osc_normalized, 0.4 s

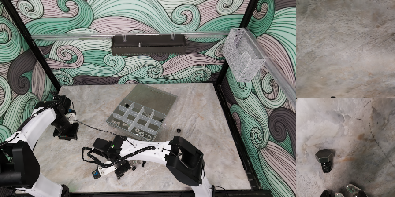R 146 75 67, 8 13 -99, 86 49 13, 34. L 271 311 117, -2 0 -100, 5 -100 0, 31. Camera -131 -66 881, 65 0 -76, -2 -100 -2

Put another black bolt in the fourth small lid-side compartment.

[-0.050, 0.018, -0.007, -0.003, 0.000, 0.030, 0.27, 0.000, 0.000, 0.000, 0.000, 0.000, 0.000, 0.35]
